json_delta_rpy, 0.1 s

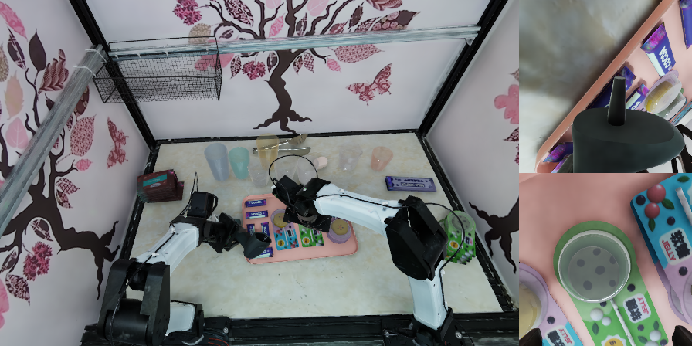R 312 -28 65, 29 -12 -95, -30 -95 3, 89. L 261 187 66, 27 -56 -78, 69 -45 57, 33. Camera -120 76 886, 60 5 -79, 2 -100 -5

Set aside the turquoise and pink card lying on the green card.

{"right": {"position": {"x": 0.4, "y": 0.3, "z": 0.5}, "rotation": {"roll": -0.1, "pitch": 0.0, "yaw": -0.2}, "grip": 1.00}, "left": {"grip": 0.00}}
